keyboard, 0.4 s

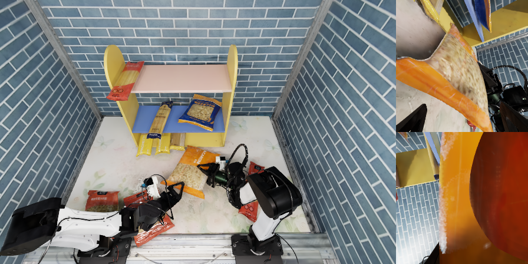R 11 767 414, -87 16 46, 7 98 -20, 39. L -86 743 310, 53 30 79, 47 -88 1, 91. Camera 881, 0 77 64, 100 0 0

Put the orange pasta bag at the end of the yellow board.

R> x39 L> d1 f10 s6 k3 q4 l12
